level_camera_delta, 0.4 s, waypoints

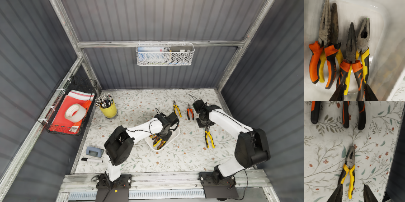R 369 771 407, 42 88 20, 89 -45 9, 28. L 67 802 335, 7 99 13, 80 2 -60, 27. Camera 884, -1 78 62, 100 1 0

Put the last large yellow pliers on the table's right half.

R500500500500500500501 L483501465492486485496
